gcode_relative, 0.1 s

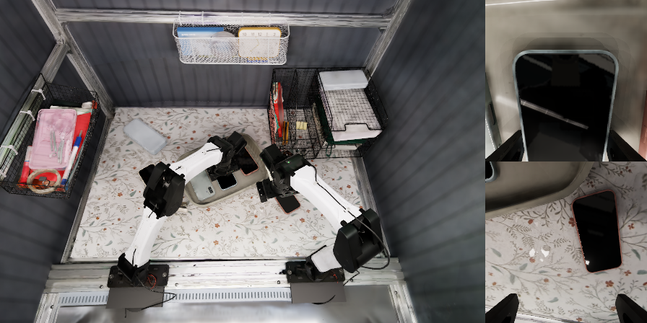R 247 -174 134, 13 2 -99, 24 -97 1, 88. L 392 20 21, 16 6 -99, 41 -91 2, 74. Camera -117 -31 992, 50 -3 -87, -3 -100 2

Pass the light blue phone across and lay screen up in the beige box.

T1 G91 G1 X0.0 Y0.0 Z0.0 A0.0 B0.0 C0.0 S88.6
T2 G91 G1 X0.0 Y0.0 Z0.0 A0.0 B0.0 C-0.2 S33.2
